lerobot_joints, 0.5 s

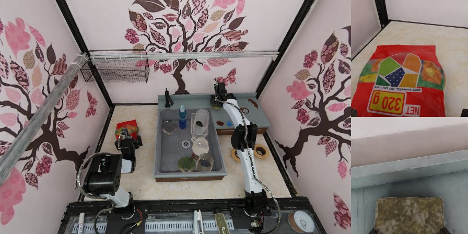R joints 9 150 150 -48 12 12, 649 -240 128, 67 -11 -73, -15 -99 1, 54. L joints 0 92 20 52 -15 -4, 384 354 86, 90 29 -32, 29 -96 -4, 95. Camera -126 62 885, 64 -1 -77, -2 -100 -1
{"right_j1.pos": 8.9, "right_j2.pos": 150.3, "right_j3.pos": 149.7, "right_j4.pos": -48.1, "right_j5.pos": 12.4, "right_j6.pos": 12.4, "right_grip.pos": 57, "left_j1.pos": 0.4, "left_j2.pos": 91.9, "left_j3.pos": 20.3, "left_j4.pos": 51.8, "left_j5.pos": -15.3, "left_j6.pos": -3.9, "left_grip.pos": 100}

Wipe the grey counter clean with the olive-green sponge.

{"right_j1.pos": 9.2, "right_j2.pos": 152.0, "right_j3.pos": 150.3, "right_j4.pos": -45.8, "right_j5.pos": 11.6, "right_j6.pos": 12.1, "right_grip.pos": 37, "left_j1.pos": 0.4, "left_j2.pos": 91.9, "left_j3.pos": 20.3, "left_j4.pos": 51.8, "left_j5.pos": -15.3, "left_j6.pos": -3.9, "left_grip.pos": 100}
